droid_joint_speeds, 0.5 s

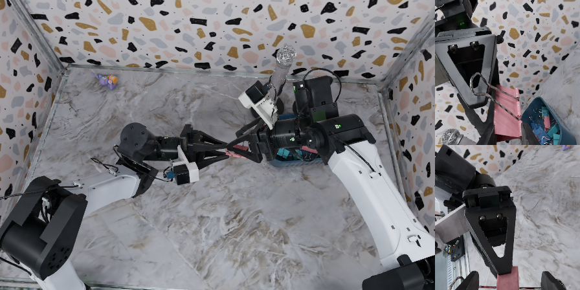R joints 19 98 93 -50 -52 -14, 342 -45 281, 8 86 -50, 80 -35 -48, 52. L joints -25 108 56 66 67 44, 327 -17 254, -3 -99 11, -55 -8 -83, 24. Camera 24 -8 873, 46 1 -89, 6 -100 2

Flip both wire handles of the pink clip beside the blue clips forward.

[0.01, -0.41, -0.95, 1.08, -0.03, 0.43, 0.40, 0.00, 0.00, 0.00, 0.01, 0.00, 0.00, 0.82]
